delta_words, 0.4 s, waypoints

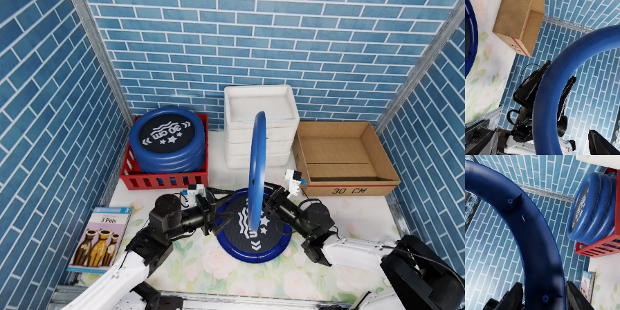R 87 626 377, -75 -16 64, 2 96 27, 37. L 8 628 312, 89 15 43, 2 -96 29, 79. Camera 885, 2 79 62, 100 -3 0

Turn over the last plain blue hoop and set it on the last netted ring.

R close 14 L right 50 up 4 near 4 tipaway 0 open 1
